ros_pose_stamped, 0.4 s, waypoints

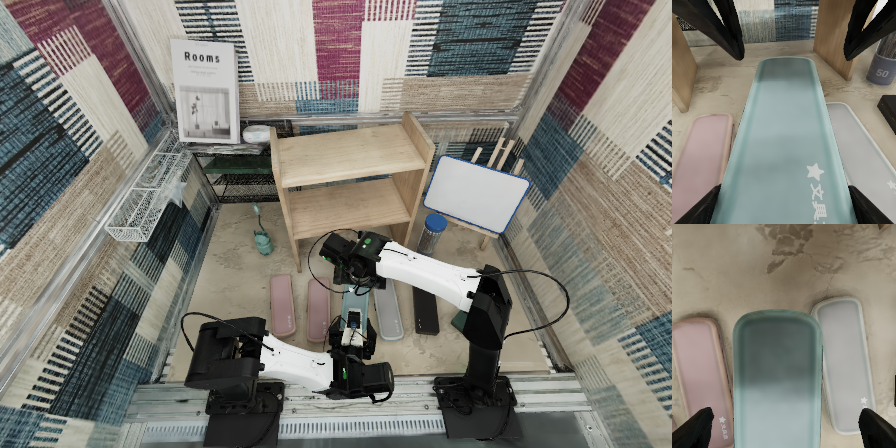R 270 -13 168, 36 -5 -93, -15 -99 0, 92. L 160 10 120, 94 -13 -32, -14 -99 -1, 74. Camera -129 48 897, 64 0 -77, -2 -100 -2
right_pose: {position: {x: 0.2697, y: -0.0129, z: 0.1684}, orientation: {x: 0.980, y: -0.074, z: 0.185, w: 0.013}}
right_gripper: {position: 0.0919}
left_pose: {position: {x: 0.1603, y: 0.0103, z: 0.1198}, orientation: {x: 0.809, y: -0.061, z: 0.583, w: 0.039}}
left_gripper: {position: 0.0737}

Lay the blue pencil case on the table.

right_pose: {position: {x: 0.2664, y: -0.0075, z: 0.1218}, orientation: {x: 0.982, y: -0.083, z: 0.168, w: 0.015}}
right_gripper: {position: 0.0924}
left_pose: {position: {x: 0.1603, y: 0.0101, z: 0.1199}, orientation: {x: 0.809, y: -0.061, z: 0.583, w: 0.039}}
left_gripper: {position: 0.0329}
